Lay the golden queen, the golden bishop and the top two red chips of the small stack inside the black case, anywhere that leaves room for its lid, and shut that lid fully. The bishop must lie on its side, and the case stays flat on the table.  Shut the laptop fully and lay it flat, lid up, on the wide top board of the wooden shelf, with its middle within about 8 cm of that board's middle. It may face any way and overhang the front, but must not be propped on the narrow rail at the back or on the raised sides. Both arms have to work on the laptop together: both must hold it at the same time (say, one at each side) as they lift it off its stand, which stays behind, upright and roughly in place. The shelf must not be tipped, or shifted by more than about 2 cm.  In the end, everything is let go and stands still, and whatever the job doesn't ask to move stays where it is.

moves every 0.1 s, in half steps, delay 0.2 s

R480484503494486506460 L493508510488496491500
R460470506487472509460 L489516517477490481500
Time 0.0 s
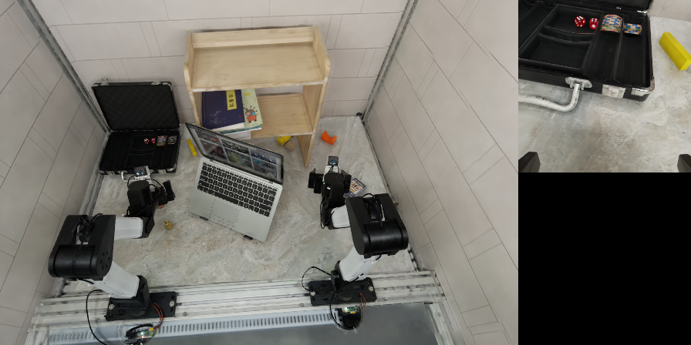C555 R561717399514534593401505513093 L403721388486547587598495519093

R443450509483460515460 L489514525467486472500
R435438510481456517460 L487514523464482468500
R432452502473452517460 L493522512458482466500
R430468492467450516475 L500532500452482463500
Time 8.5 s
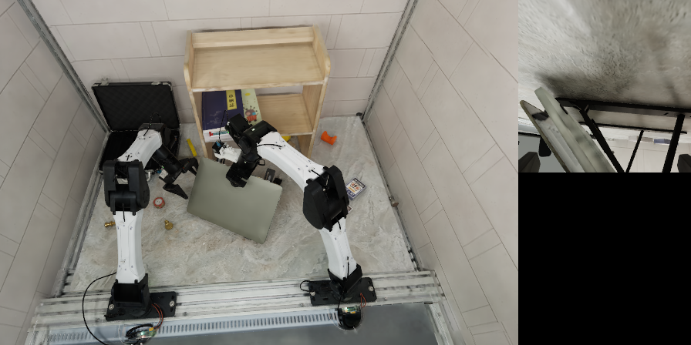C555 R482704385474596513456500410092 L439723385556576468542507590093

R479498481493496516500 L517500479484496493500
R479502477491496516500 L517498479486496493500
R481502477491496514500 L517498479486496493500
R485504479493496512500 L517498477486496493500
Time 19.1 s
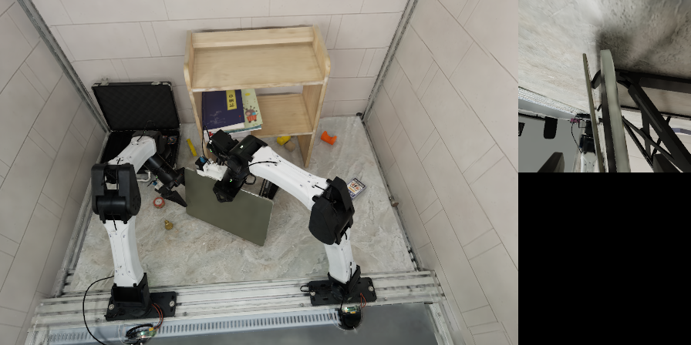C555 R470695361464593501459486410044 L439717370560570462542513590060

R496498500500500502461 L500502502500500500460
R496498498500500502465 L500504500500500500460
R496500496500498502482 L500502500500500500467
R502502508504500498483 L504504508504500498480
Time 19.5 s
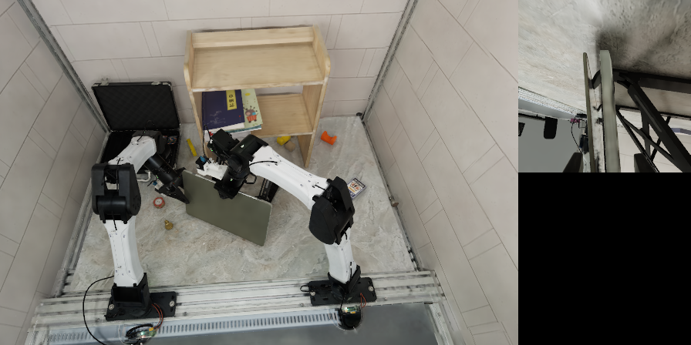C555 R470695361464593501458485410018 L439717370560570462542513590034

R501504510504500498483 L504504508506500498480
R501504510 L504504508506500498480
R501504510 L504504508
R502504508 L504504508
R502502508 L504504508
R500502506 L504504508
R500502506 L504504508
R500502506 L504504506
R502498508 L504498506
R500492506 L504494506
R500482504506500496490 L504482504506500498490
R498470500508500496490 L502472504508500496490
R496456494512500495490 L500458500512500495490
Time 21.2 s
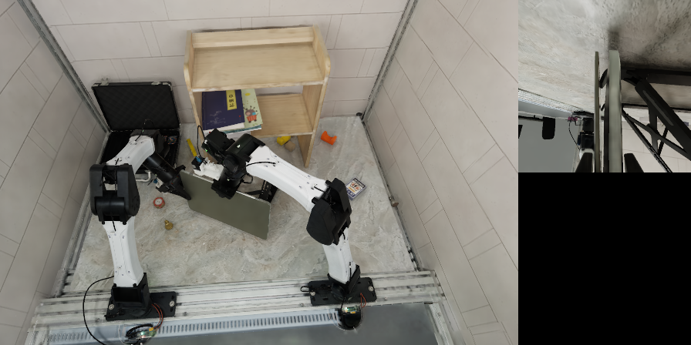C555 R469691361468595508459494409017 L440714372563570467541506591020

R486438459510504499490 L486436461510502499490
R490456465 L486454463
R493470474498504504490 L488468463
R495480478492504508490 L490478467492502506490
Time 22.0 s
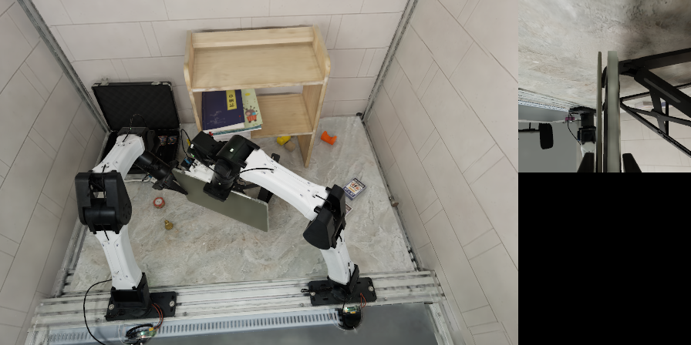C555 R467682357473594520460508409016 L439705371567571477540492591018

R497486484492504508490 L492486471490502505490
R497490490494502508490 L493490478492502504490
R498494492494502506490 L495494482492502502490
R498494494496502506490 L497494484492502502490
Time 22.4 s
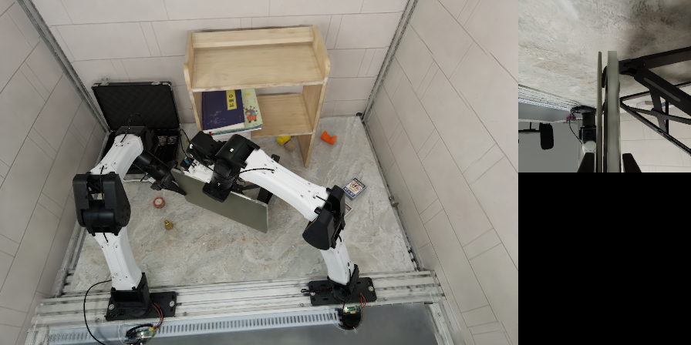C555 R467681356473594518460506409016 L438703370566571476541493591018

R498494496 L499494486494502500490
R498494496 L499494486494502500490
R498494494 L499494486494502500490
R498494494 L499494486494502500490
R498494494 L499494486494500500490
R500510500494502506490 L501508488490500501490
R504524504492500506490 L501522490486500503490
R504538508486500507490 L502536492482500505490
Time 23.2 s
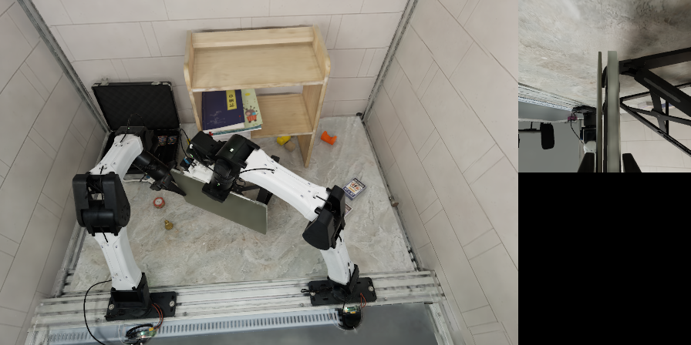C555 R467681355472594517459505409016 L438703369566571476541493591018

R505552512482500505490 L502550494478500507490
R507562516478500503490 L504560496473500509490
R507562520480500501490 L506560500476500507490
R509550519484500499490 L506548502482500505490
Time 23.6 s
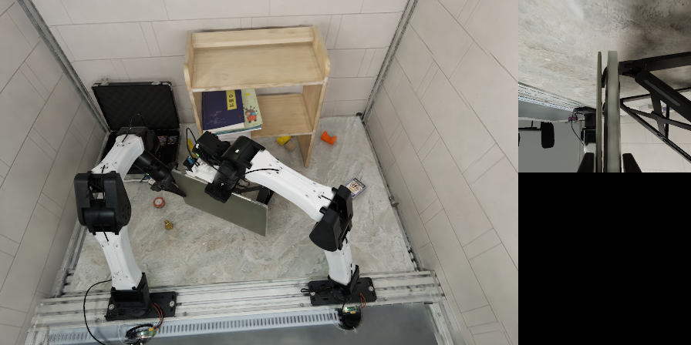C555 R467683356466593514459499409016 L438706369564572473541498591019

R509544517488500499490 L506540504484500505490
R509540517488500497490 L506538506486500505490
R509542517490500497490 L508538508486500505490
R509536515490500497490 L506534506488498503490
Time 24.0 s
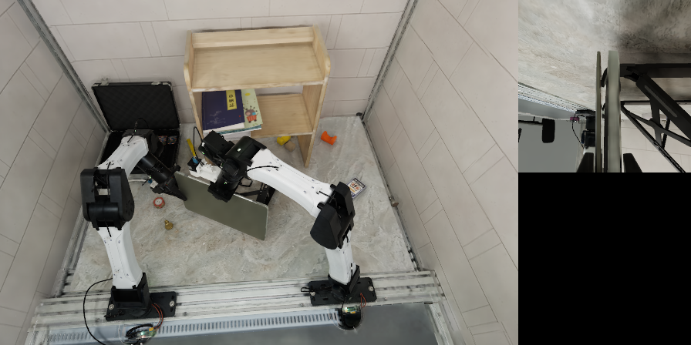C555 R467688357464593507460492409016 L438710368563571468541505591019

R509540515490500497490 L506536506488500503490
R509540515490500497490 L508536506488498503490
R509538515492500496490 L508536506490500503490
R507532512494500496490 L508530506490500501490
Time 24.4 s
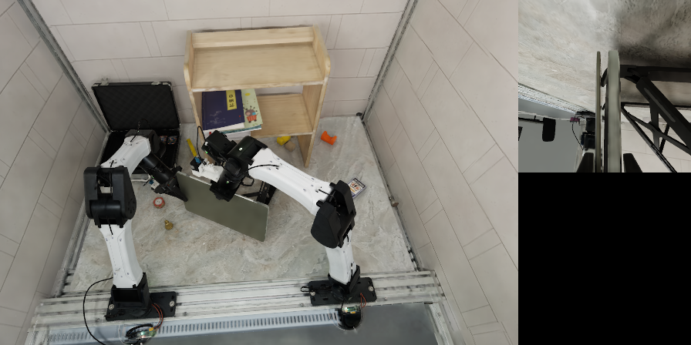C555 R468690358462593505460488409016 L438713369561571466541509591019

R507528512494500496490 L506526506492500502490
R507528510496500494490 L506526506492500502490
R507526510496500494490 L508524504492500502490
R507526510496500494490 L508524504492500502490
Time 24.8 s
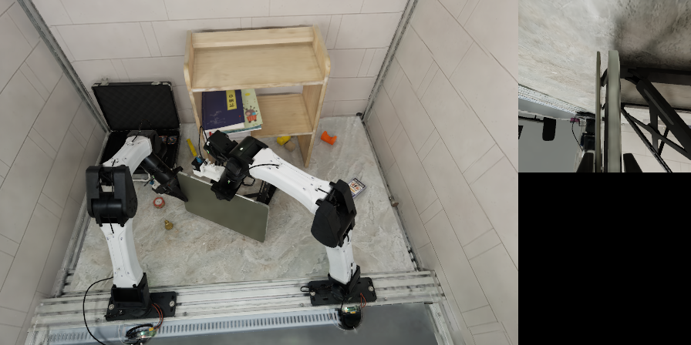C555 R468691359462592503460487409016 L438714369561571465541510591019

R506524508496500494490 L506524504494498502490
R506522506498500494490 L506520502
R506516504500500494490 L506516502
R506512502500500494490 L504510502
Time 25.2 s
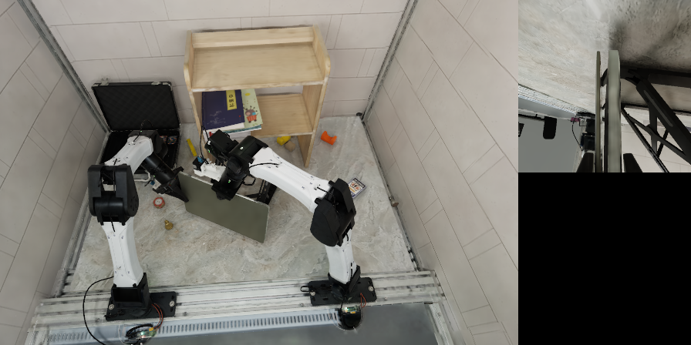C555 R468693359461592502460485410016 L438715369561570463541512590019

R506512502500500494490 L504510502
R506512502500500494490 L504510502
R506512502500500494490 L504510502
R506512502500500494490 L504508502
R506510502 L504508502
R506510502 L504508502
R506510502 L504508502
R506510502 L504508502
R506510502 L504508502
R504510500 L504508502
R504510500 L504508502
R504508500 L504508502
R504508500 L504508502
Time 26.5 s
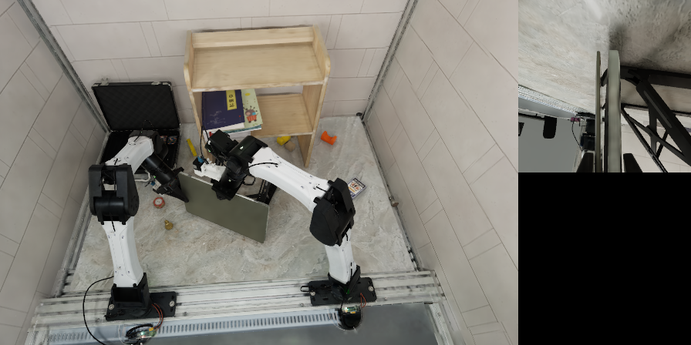C555 R468693359462592501460484410016 L438715369561570463541512590019

R504508500 L504508502
R504508500 L504508502
R504508500 L504508502
R502506500500500498508 L504506502500498500514
R502504500 L504504502
R502504500 L504504502
R502504500 L501500514504496498495
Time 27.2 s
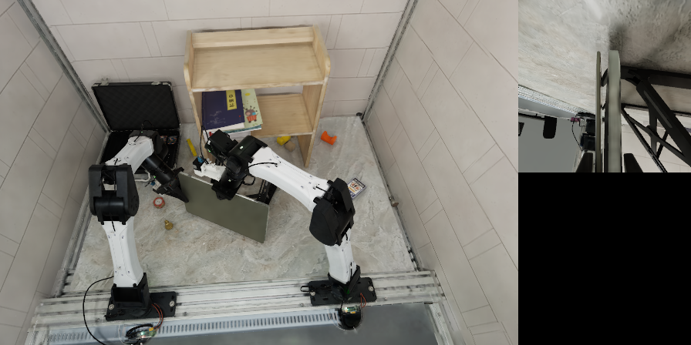C555 R468693360462592501460484410017 L438716369560570461542514590026

R502498498 L499492516506494498495
R502494498 L497486516506494498495
R502488500 L497480512504496498495
R500482498 L497474512504496498495
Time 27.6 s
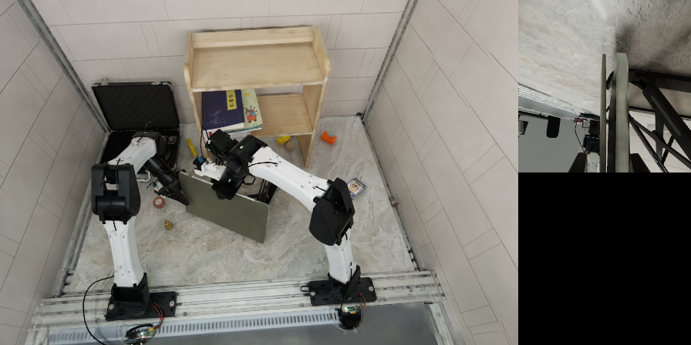C555 R468693360462593501460484410017 L439717368559570460543515589027

R500476498 L496468508504496498495
R500470496504500500500 L496464506504496498500
R498462494508500500500 L496460504506496496500
R498456492510500501500 L498454500506496496500
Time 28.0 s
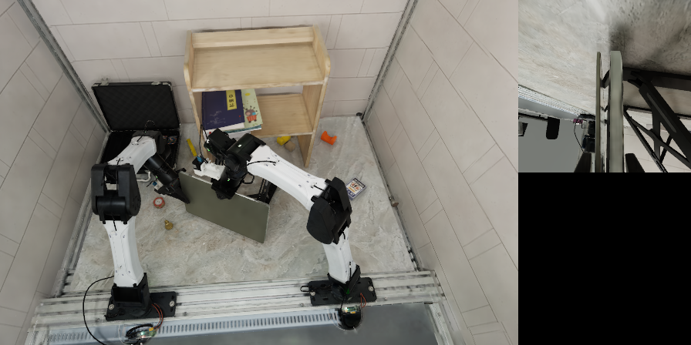C555 R468693360464593500460484410017 L439716369559571461543514589021

R498456494510500503500 L498456500506496496500
R500456498510502505500 L498456500506496496500
R500456498510502507500 L498456500506496496500
R498456496510500509500 L498456500506496496500
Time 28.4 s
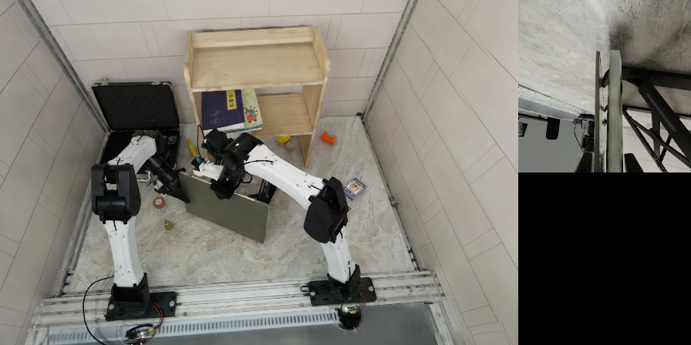C555 R468693360466594500459485410017 L439716369559571461543514589021

R498458496510500509500 L498456500506496496500
R498456496510500509500 L498460500506496496500
R500458498508502508500 L498470498
R500458498508502508500 L498484496496496496500
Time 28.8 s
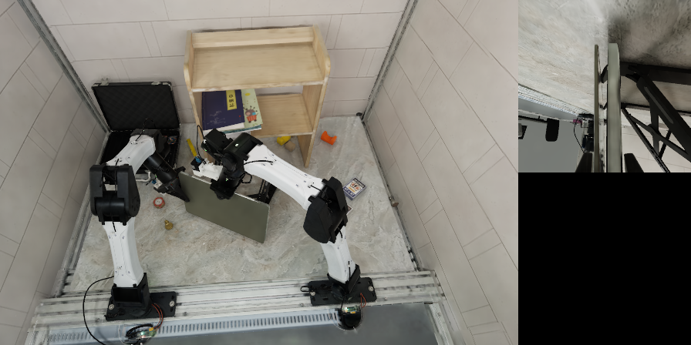C555 R468693360467594500459486410017 L439714369559571462543512590021

R498462500508500508500 L498494494494498496500
R498464498505500510500 L500498492492498498500
R494466500505500510500 L501502490492500500500
R488470501505500512500 L501502490492500500500
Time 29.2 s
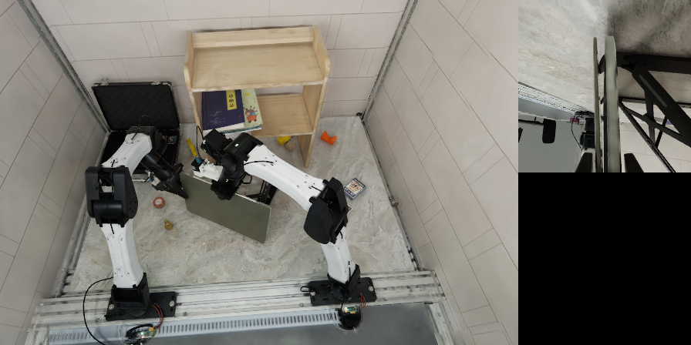C555 R470692359470595501459488410017 L439710370561572466541508591021

R482478503503498512500 L499504490494502502500
R480488507501498512500 L499504490494502502500
R480496507501498510500 L499504490494502502500
R480500505500498508500 L499504490494502502500
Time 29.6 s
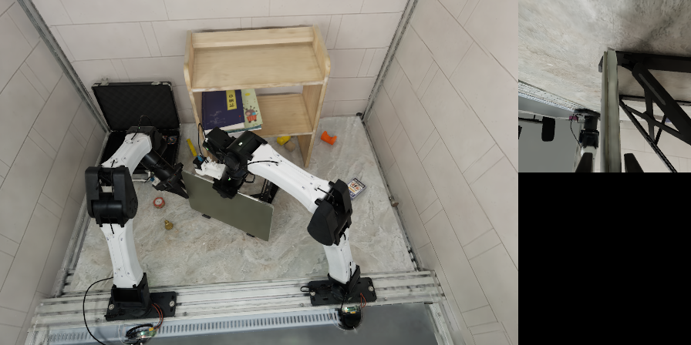C555 R471689359469595504458490410015 L439710370562571466541508591021

R480500503500498508500 L499504490494502502500
R484500503500498506500 L498504492494502502500
R490502501 L498504492494500502500
R494506500 L500502492494500502500
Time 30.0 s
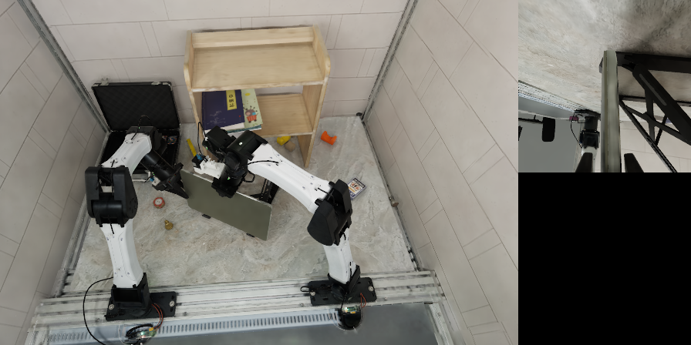C555 R470688359467594504458489410015 L439710370561571466541508591021

R498508498 L500502492494500500500
R500510496 L500502492
R502510496 L500500492
R502510496 L500498494
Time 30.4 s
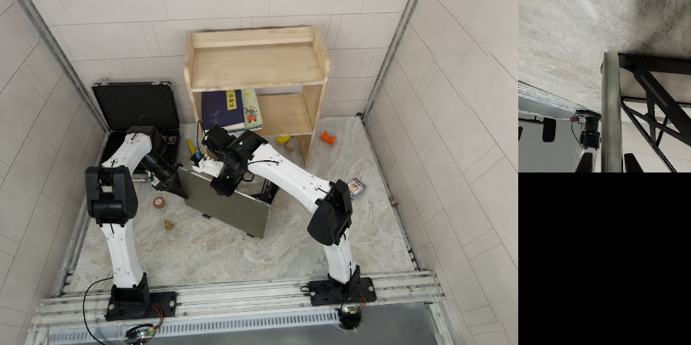C555 R468687360464593505459489410015 L439710370561572466541509591021

R502510498 L500498494
R504510498 L500498494
R504510498 L500496494
R502508496 L500496494
R502508496 L500496494
R502506498 L500496494
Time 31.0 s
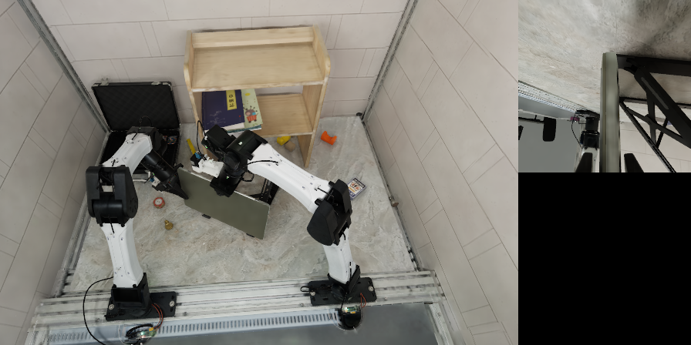C555 R468687360464593504459489410015 L439711370561571465541509591021

L500496494
L500496494
L500496494
R498502494500500500490 L497498486496500500480
R497502488 L495498480496500500480
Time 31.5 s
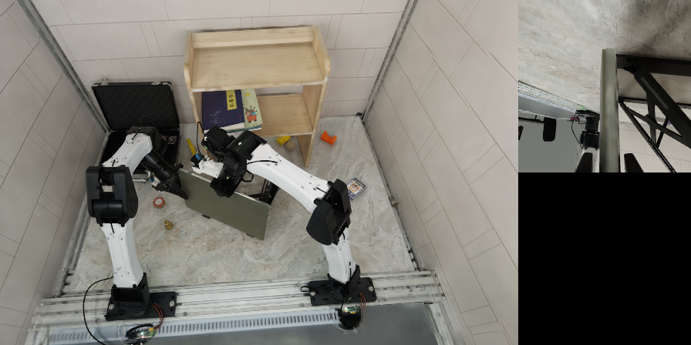C555 R469688359465594504459488410015 L439711370561571465541509591021

R497508488 L495506480496500500486
R496514494 L495510488500500500486
R498512500 L494506496504500502486
R498508504506502502490 L496500502506500500490
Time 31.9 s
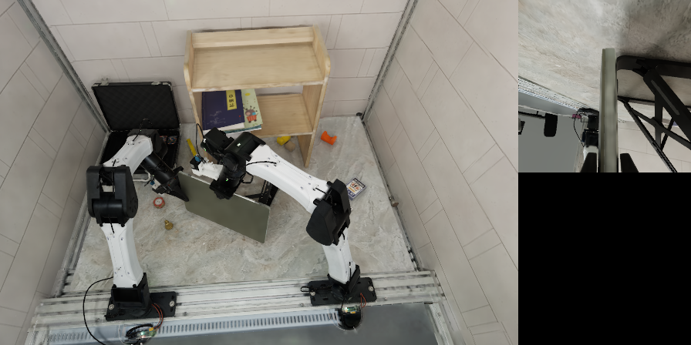C555 R468689358466594502459487410015 L439712368561570463541512590015

R500488500510502501490 L498480502510500499490
R500472496512502497490 L500466498512502497490
R499454488518504495490 L500448494518502495490
R495438480524502493490 L499434490525500491490
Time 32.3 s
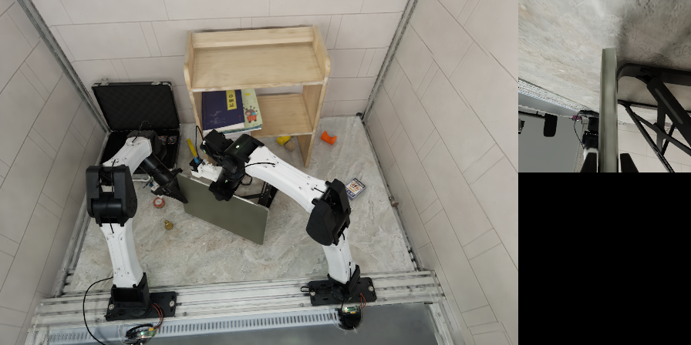C555 R467691357465594500460485410015 L437714367561570462541514590015

R491434475527502491490 L495428486527500491490
R491436473527502491490 L493430484527500491490
R495456486520502493490 L497452490520500493490
R500478496514502495490 L500472496514500495490
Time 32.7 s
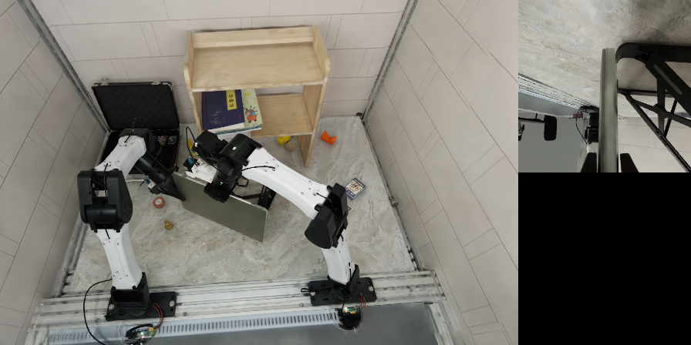C555 R466683353468594509459495409015 L437706366563571468542504591015

R502492504510502497490 L502486502510500497490
R502494506510502497490 L502490504508500496490
R502496506510502497490 L502490504508500496490
R502496506510502499490 L502490504508500496490
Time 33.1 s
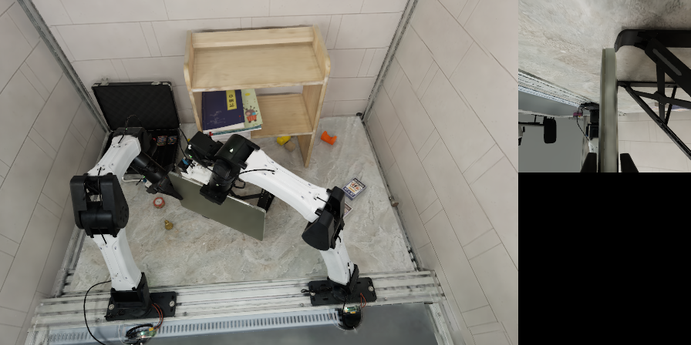C555 R465679351470594512459499409015 L436702364564571471542500591015

R502496506508500498490 L502490504508500498490
R502496506506500498490 L502490502506500498490
R502496506 L502492502506500498490
R504496506 L502492502
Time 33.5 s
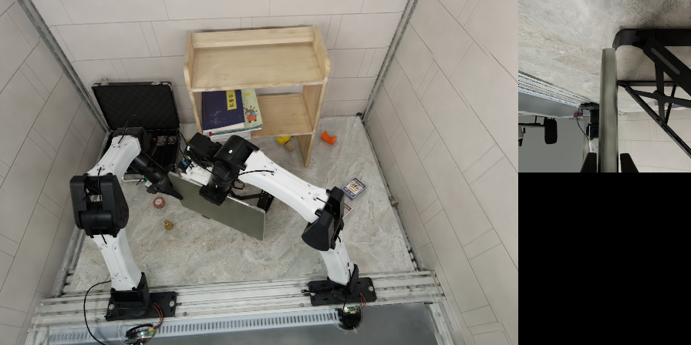C555 R465679351470594514458500409015 L437702364564571471542499591015

R504498506 L502494502
R504498506 L504496502
R504500506 L504496500
R504498504 L502496500
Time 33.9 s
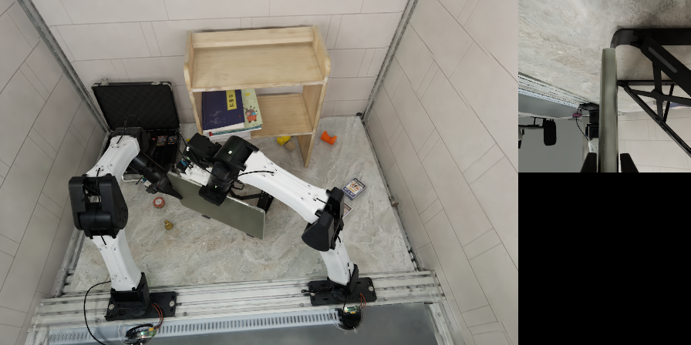C555 R465679351470594515459502409015 L436702365565571472542497591015

R502500504
L502496498
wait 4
L500498500500500500540
L500498500500500500540
L500500500498500500540
